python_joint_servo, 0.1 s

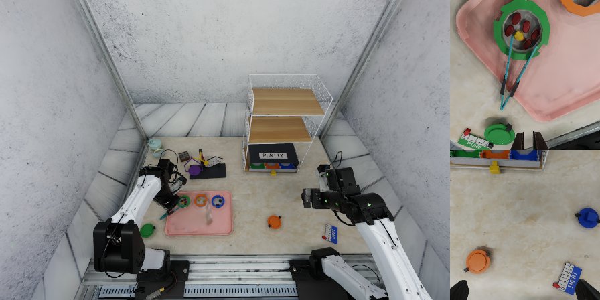R joints 10 50 65 -73 6 8, 202 -287 238, 55 0 -84, 0 -100 0, 93. L joints -4 80 62 -73 -2 29, 222 297 116, 0 2 -100, -54 -84 -2, 7. Camera -135 56 890, 66 0 -75, -1 -100 0
right.servo_j([0.174, 0.871, 1.140, -1.269, 0.096, 0.138])
right.gripper.move(0.093)
left.servo_j([-0.063, 1.388, 1.082, -1.273, -0.027, 0.508])
left.gripper.move(0.007)

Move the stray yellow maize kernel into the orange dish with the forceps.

left.servo_j([-0.019, 1.282, 0.972, -1.186, 0.035, 0.368])
left.gripper.move(0.006)
